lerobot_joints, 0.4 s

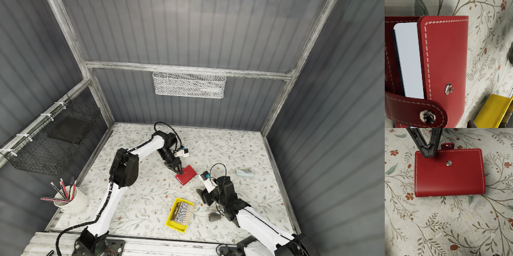R joints 26 66 20 8 -14 -11, 262 -128 78, 58 56 -59, 70 -72 0, 59. L joints -26 144 125 -80 44 20, 354 2 49, -43 -56 -71, -49 -51 70, 29. Camera -78 -69 843, 70 1 -71, 5 -100 3
{"right_j1.pos": 25.7, "right_j2.pos": 65.6, "right_j3.pos": 20.1, "right_j4.pos": 8.3, "right_j5.pos": -14.3, "right_j6.pos": -11.1, "right_grip.pos": 62, "left_j1.pos": -26.1, "left_j2.pos": 144.1, "left_j3.pos": 124.6, "left_j4.pos": -80.2, "left_j5.pos": 43.8, "left_j6.pos": 19.6, "left_grip.pos": 30}

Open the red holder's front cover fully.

{"right_j1.pos": 25.7, "right_j2.pos": 65.6, "right_j3.pos": 20.1, "right_j4.pos": 8.3, "right_j5.pos": -14.3, "right_j6.pos": -11.1, "right_grip.pos": 62, "left_j1.pos": -26.6, "left_j2.pos": 144.2, "left_j3.pos": 126.7, "left_j4.pos": -82.3, "left_j5.pos": 44.0, "left_j6.pos": 19.6, "left_grip.pos": 32}
